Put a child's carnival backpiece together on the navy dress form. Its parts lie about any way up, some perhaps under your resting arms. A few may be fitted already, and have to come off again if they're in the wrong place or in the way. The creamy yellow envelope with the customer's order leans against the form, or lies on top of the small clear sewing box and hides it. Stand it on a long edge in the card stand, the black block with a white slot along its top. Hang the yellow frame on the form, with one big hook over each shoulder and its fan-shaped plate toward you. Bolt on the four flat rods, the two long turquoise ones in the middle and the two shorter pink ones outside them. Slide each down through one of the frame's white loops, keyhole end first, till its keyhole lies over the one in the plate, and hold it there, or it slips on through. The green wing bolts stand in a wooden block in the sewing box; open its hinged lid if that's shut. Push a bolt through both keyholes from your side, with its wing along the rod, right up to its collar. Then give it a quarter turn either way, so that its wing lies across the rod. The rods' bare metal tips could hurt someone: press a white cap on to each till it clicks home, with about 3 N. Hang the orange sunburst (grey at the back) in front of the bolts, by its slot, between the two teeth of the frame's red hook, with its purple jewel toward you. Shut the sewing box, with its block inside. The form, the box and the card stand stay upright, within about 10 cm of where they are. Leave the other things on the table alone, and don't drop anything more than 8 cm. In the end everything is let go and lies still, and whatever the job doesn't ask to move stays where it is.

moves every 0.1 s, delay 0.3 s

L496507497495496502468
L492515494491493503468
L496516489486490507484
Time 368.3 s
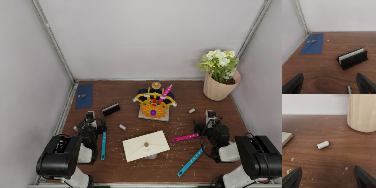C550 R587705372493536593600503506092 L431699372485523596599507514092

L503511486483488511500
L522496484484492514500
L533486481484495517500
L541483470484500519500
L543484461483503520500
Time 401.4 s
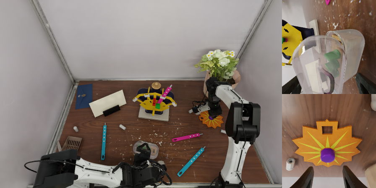C550 R607710384525597501496500600052 L503701324521551584485586452092

L503492502502499496500
L499498499498500500500
L495505496493500504500
L492509492483501508500
L492511488475501510500
L493508486468502510500
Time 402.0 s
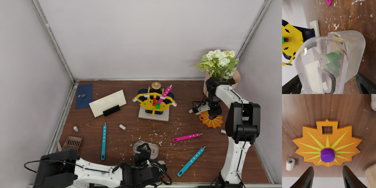C550 R607710384525597501496500600052 L503701324521551583485586451092

L492508485464501511500
L489504485465498510500
L486502485468496509500
L485501478477495507500
L484502471484495506500
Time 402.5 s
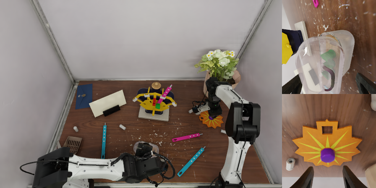C550 R607710384525597501496500600052 L504700323518573566481569430092

L481504463489498507500
L479504460492500507500
L482492468494501506500
L486480479495501505500
L492478490496500502500
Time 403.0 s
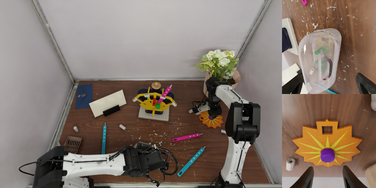C550 R607710384525597501496500600052 L502697316513585552482553417092

L498478495497499500500
L497488496
L496495496498500502500
L495499496498500502500
L495500496498500502500
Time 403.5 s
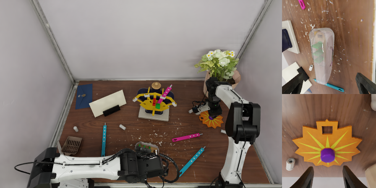C550 R607710384525597501496500600052 L501691310514586549480551416092

L496499496
L496499496
L497499497
L499499498
L500498499
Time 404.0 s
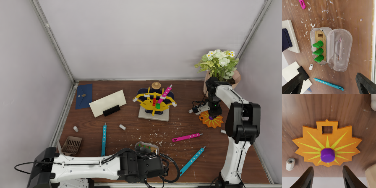C550 R607710384525597501496500600052 L500690310513586549480550416092

hold
hold
hold
hold
hold
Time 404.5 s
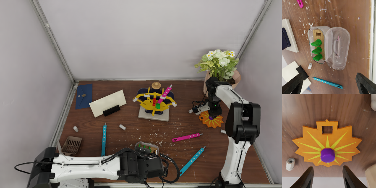C550 R607710384525597501496500600052 L499690309512587548479549415092

R501498509505501497472 L504497505502498497460
R503497519511502495472 L507494509503495495460
R495492525522504490486 L518480521506489486468
R488486529532505485500 L528468533509483477488
R471475520541505482500 L535451546512477468494
R460460519551505482500 L538440554514473462500
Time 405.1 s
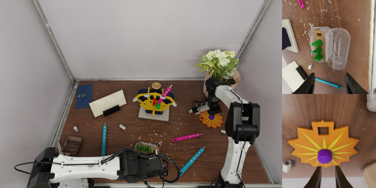C550 R607712386526596505496496600025 L500689309513587548482550415050

R452451512557505486500 L537430559516471459500
R448448508561506490500 L535425561517470457500
R446444503562507497500 L531424562518469457500
R444440499562507503500 L528425563518469458500
R443434495562508511500 L525429565519467458500
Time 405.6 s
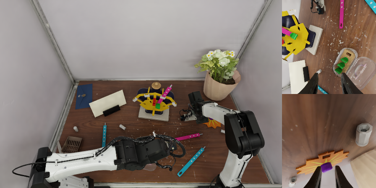C550 R593714382541584534489468594025 L511672322529573561521558421041

R442429492561507518500 L522431567521465458500
R442427488558507525500 L526452568520466463500
R442426485555506531500 L530471569519467469500
R443428483550505537500 L527498565513475481500
R444435481545504540500 L522515559509482490500
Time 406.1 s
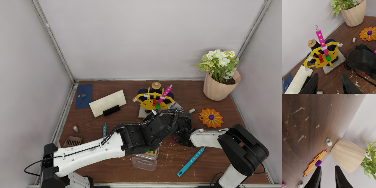C550 R567706373539550577481422560025 L522644344532542585573547450041

R443445479537501541500 L508512542506488494500
R440450479531498542500 L501503530505491495500
R443456489524496538500 L498495517504494496500
R448463499518495533500 L498494512504496497500
R473472506512499524500 L499499510503496498500
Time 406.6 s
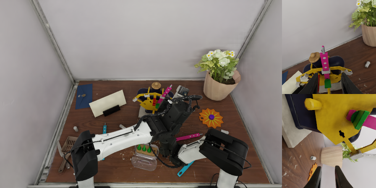C550 R539691365522515596506401514025 L534645367513525596591535478041

R491478509508502517500 L498503509502497500500
R500482506506502512500 L498504509502497500500
R501484504505502511500 L498504509501497500500
R501486503504502509500 L498505508501497501500
R502486503504502509500 L500506505
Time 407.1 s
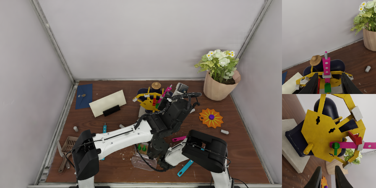C550 R520684364513503599533406499025 L534643369512522597593532481041

R502486503504502509500 L500503502
R502486503504502509500 L500499500
R502488503504502508500
R502492502503501505500
R502496501501501503500
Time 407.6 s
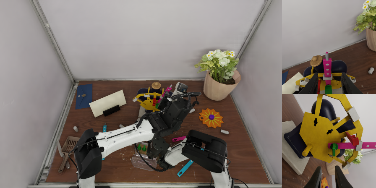C550 R519683364513502599536407497025 L533644371509522597593532484041

hold
hold
hold
hold
R498501502499499495500 L501499503500501499500
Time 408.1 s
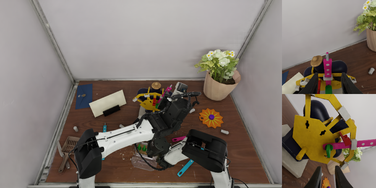C550 R520680364515500599542409494025 L533644371509521597593532484041

R496501505499498491500 L503499506500502499500
R497500512499497489500 L502500515
R498501518499497488500 L502502523
R498502522499497490500 L503505522500501500500
R497502524499497492500 L504507518
R497503524499497494500 L507506508
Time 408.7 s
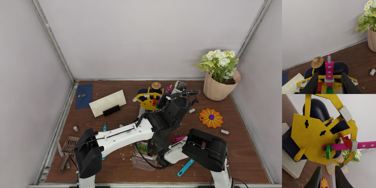C550 R521680367516500599538408494025 L532643374509521597593532485041

R497503524499497495500 L507503503
R498503518499497497500 L506501501
R497503513499497498500 L506501501
R496504506499497498500 L505501501
R495503503500497498500 L505502501
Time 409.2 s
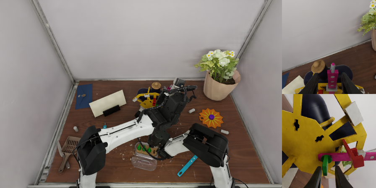C550 R523679375517499599533406493025 L532645379507521597593533486041

R494503501 L504502501
R495503501 L503502501
R495502501 L502502501
R496500501
R497500501
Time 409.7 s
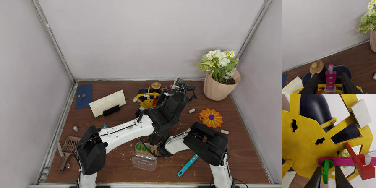C550 R523680378516500599532405494025 L533645379509521597593532484041

R498500500
hold
hold
hold
hold
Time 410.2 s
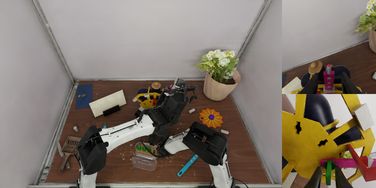C550 R522680379515500599531405495025 L533645379510521597593532483041

hold
hold
hold
R500500500500501500476 L499500500500499500460
R500500500499501500476 L499499500500499500460
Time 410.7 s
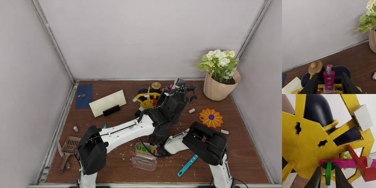C550 R522680379514499599531405495025 L533645379510521597593532483041

R500500500499501500492 L500500500500499500483
R500504499498500499495 L500502500499500500484
R500503499499500499495 L500502500499500501484
R500503500499500499495
R500503500
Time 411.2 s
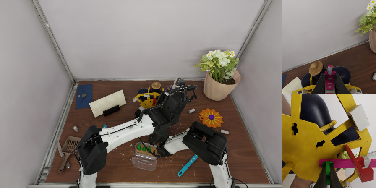C550 R522679379515498599532406494006 L533645379510521597593532484018

R500503500
R500503500
R500503500
R500503500500500505495 L500501499
R500502500501500510495 L500500499
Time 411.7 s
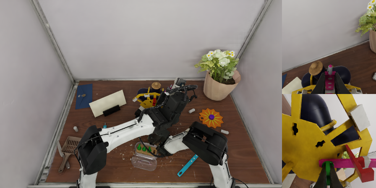C550 R522679379515498599532406494006 L533645379509521597593532484018

R501501500503499523495
R501500500505499534495
R501500499506499544495
R500500499508498551495
R500500499508498555495
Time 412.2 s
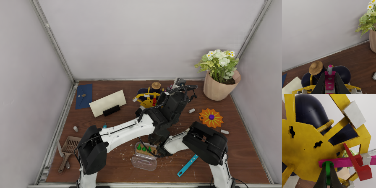C550 R522679379515499599545411492006 L533645379509521597593532484018

R501500499509498557495
R501500499509498558495
R501500499509498559495
R501500499509498557495
R501500499509498555495
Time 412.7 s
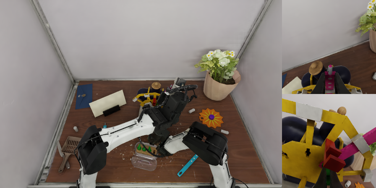C550 R522679379515498599588454486006 L533645379509522597593532484018

R501500499507499545495
R500499499506499536495
R501500499504499523495
R501499499503500514495
R501499499501500507495
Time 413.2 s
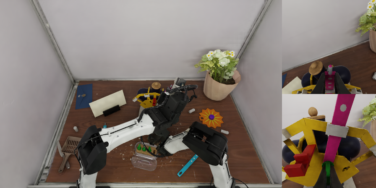C550 R522679379515498599598513485006 L533645379509522597593532484018

R501500499501500504495
hold
hold
hold
R501499498
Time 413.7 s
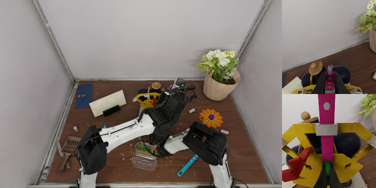C550 R522679379515498599593533486006 L533645379509522597593532484018

R502499496
R502499495
R502499493
R501499492
R501499490
R501499488
R501499487
